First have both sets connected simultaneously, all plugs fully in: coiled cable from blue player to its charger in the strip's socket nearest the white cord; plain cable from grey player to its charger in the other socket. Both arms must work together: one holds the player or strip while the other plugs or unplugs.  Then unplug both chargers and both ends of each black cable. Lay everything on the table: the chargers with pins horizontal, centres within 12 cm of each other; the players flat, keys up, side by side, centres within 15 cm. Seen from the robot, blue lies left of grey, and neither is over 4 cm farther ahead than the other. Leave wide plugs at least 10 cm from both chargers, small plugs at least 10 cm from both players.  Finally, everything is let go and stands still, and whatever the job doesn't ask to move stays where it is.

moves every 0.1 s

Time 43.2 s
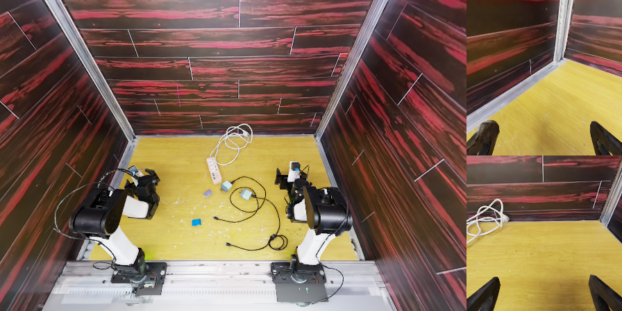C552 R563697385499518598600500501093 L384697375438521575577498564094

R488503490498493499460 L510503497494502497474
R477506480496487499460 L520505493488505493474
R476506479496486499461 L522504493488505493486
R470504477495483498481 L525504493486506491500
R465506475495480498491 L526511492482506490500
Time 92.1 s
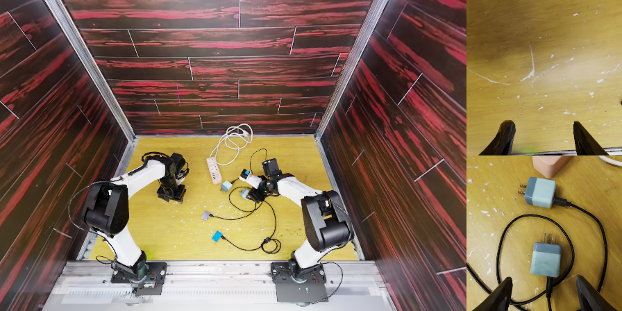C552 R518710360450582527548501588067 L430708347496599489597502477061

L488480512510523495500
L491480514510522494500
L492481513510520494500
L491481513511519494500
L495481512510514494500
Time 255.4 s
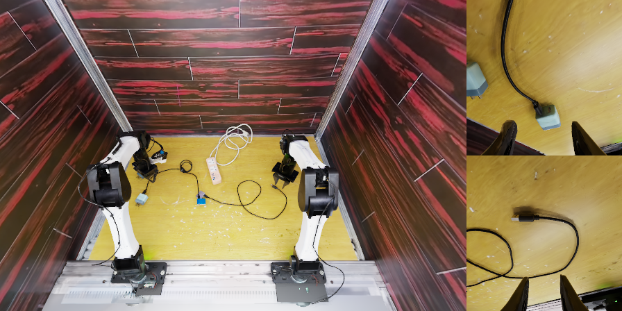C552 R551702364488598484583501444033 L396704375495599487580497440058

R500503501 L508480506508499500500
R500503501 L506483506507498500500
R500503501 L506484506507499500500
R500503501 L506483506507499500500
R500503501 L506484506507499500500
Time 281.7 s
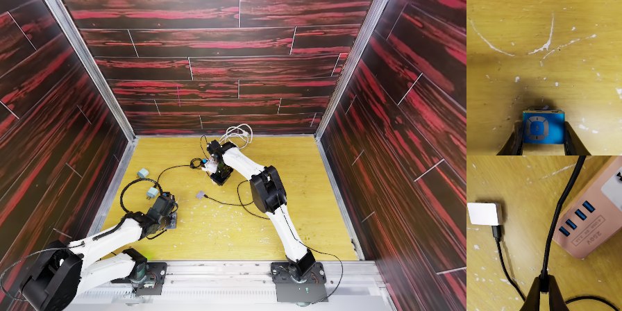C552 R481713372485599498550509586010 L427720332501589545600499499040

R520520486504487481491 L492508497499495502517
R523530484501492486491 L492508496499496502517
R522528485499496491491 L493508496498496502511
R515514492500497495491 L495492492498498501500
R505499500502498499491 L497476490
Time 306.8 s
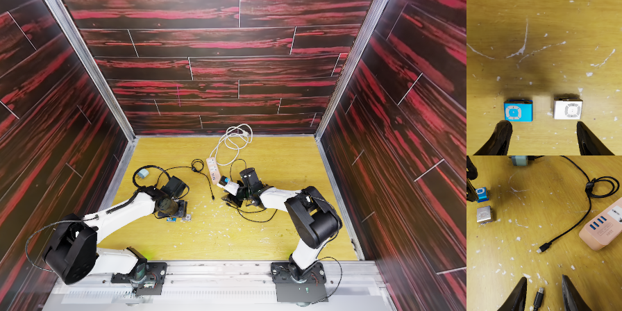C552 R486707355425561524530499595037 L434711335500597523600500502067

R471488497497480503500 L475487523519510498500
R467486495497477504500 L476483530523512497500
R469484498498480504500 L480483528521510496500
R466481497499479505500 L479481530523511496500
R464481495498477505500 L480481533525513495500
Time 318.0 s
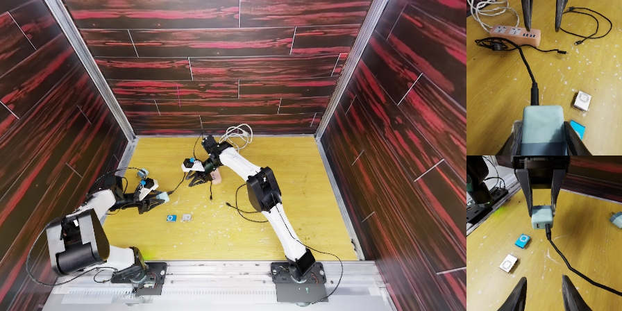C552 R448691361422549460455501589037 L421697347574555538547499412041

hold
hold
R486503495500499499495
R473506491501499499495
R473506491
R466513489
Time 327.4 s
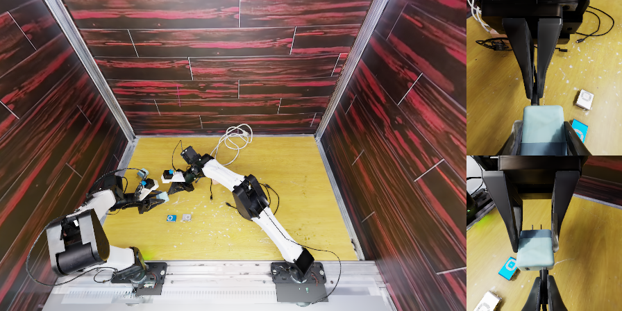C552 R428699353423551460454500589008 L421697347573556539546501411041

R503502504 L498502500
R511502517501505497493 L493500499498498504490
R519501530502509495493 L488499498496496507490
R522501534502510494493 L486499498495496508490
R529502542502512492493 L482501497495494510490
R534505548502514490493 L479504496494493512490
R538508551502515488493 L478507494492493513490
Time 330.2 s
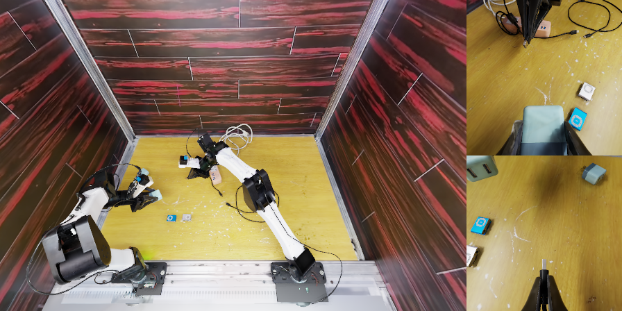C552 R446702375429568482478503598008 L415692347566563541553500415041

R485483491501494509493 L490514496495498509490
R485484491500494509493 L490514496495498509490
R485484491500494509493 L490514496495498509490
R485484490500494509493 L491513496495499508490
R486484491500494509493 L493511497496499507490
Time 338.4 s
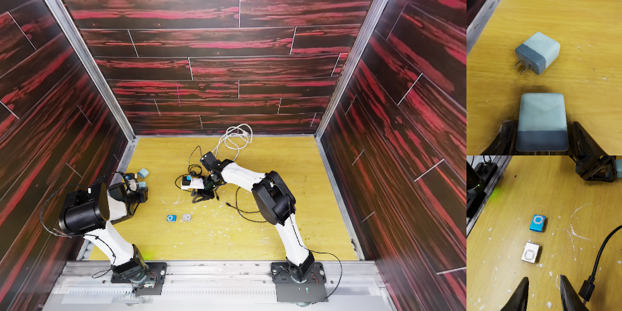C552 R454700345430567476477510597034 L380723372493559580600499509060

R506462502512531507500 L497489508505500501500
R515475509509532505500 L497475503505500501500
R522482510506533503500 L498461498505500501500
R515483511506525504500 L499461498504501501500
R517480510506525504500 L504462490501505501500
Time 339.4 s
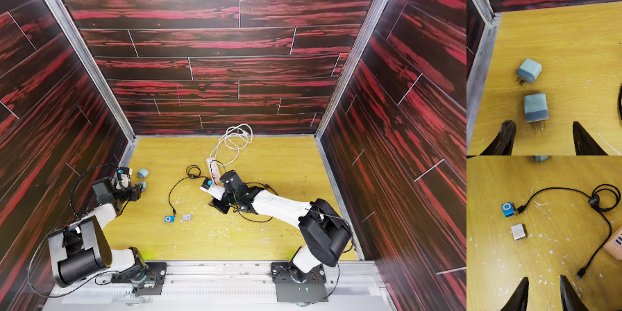C552 R476694341433569526539503592034 L384701364504561579599505491060

R524484508506524503500 L527493469487520498500
R522485509505523503500 L527494470488519497500
R522487508505521503500 L525493472489518497500
R524489505504520502500 L523487474491517498500
R518488505505517503500 L518484481495514499500
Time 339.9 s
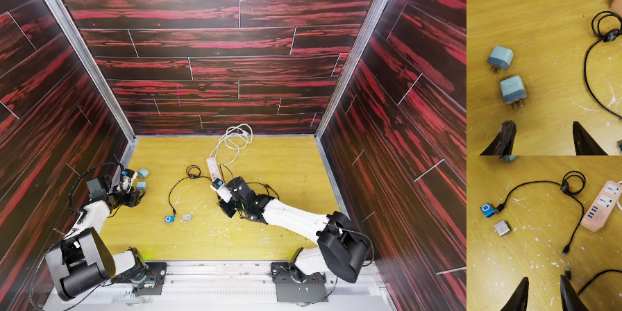C552 R485693341441569542559502581034 L392698355520572567595502470060

R516488505505515503500 L514489486497509498500
R516491504504514502500 L509493490498506497500
R516491504504513502500 L506493494499503497500
R514490504504512502500 L504491498501502498500
R513491503504511502500 L503490500502502498500
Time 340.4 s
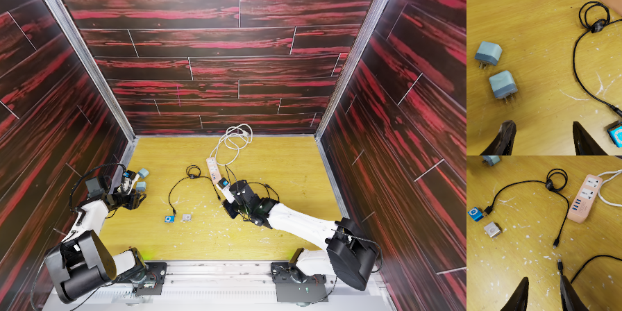C552 R490692341446568549568501573034 L394698352524574562594500465060

R513492502504511501500 L503490501502502498500
R513492502504510501500 L502490501
R511491503504509501500 L502493500
R508492504504508502500 L501497499
R506492504504506502500
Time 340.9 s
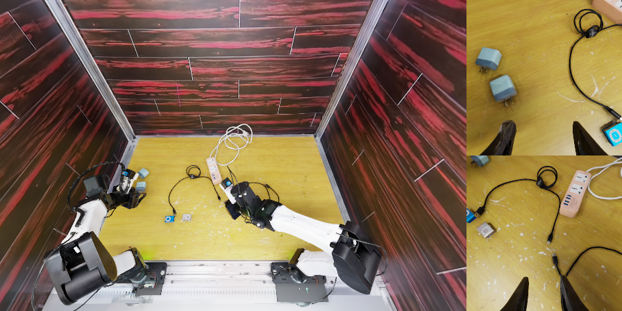C552 R493692340450569553573501568034 L394696352526573563593499463060

R504492503504505502500
R503491503504504502500
R503491503504504502500
R502492503504503502500
R501495503503502501500
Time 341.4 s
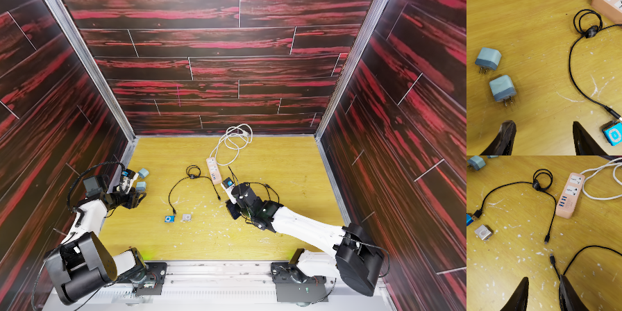C552 R494691341452567556576500566034 L394696352526573563593499463060

R500497502
R498497502
R498498501
R498498501
R499499500
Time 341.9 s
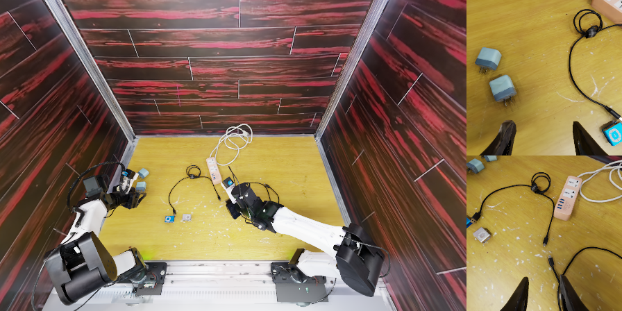C552 R494690341452566558576499565034 L394696352526573563593499463060

hold
hold
hold
hold
hold
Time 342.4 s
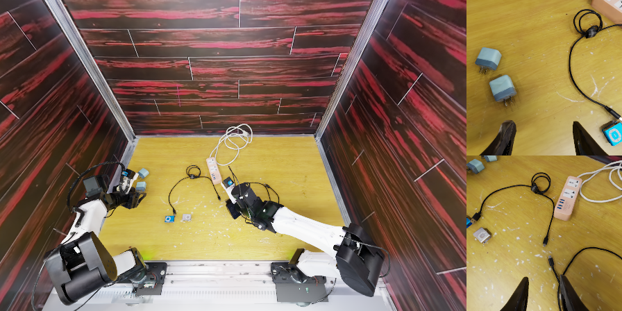C552 R494690341452566558576499565034 L394696352526573563593499463060

hold
hold
hold
hold
hold
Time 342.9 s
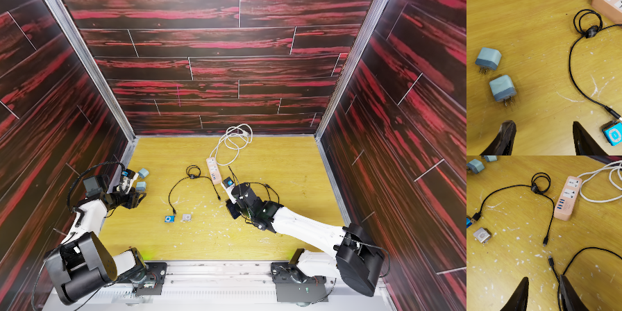C552 R494690341452566558576499565034 L394696352526573563593499463060

hold
hold
hold
hold
hold
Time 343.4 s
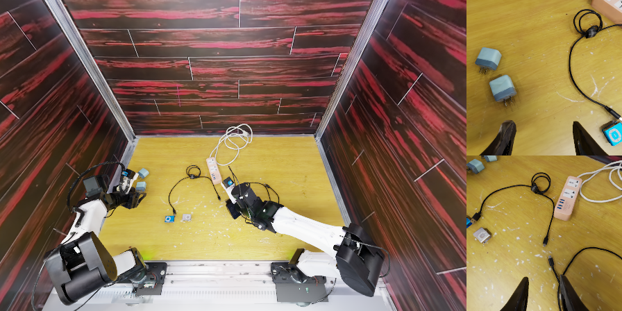C552 R494690341452566558576499565034 L394696352526573563593499463060

done
